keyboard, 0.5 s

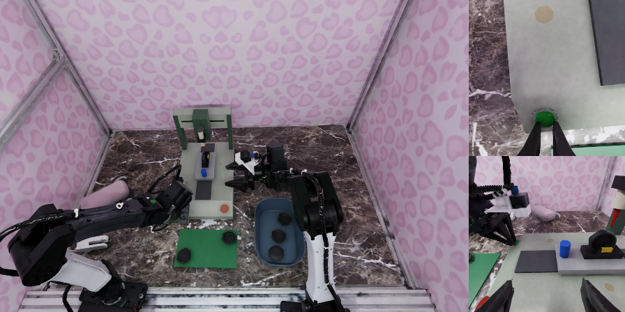R -46 772 527, -99 13 2, 2 2 100, 67. L -224 840 425, 3 88 48, 99 3 -12, 14. Camera 898, -3 78 62, 100 3 0

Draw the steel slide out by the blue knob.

L> d5 r52 w13 i6 e9 l6 z26
